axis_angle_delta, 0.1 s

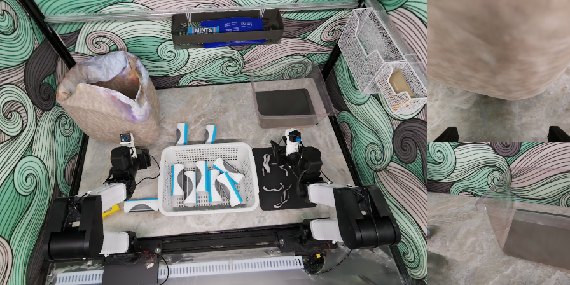R 348 -252 115, 92 27 -29, 28 -96 -1, 48. L 366 309 73, 83 5 -55, 6 -100 -1, 79. Camera -88 15 919, 49 -2 -87, -7 -100 -2

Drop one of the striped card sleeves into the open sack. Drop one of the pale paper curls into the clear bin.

right position: -4.7 -0.2 -2.7; rotation: -0.27 0.93 0.24 21.4; gripper: 4.2
left position: -5.9 1.8 0.9; rotation: -0.36 0.63 0.69 23.0; gripper: 7.8
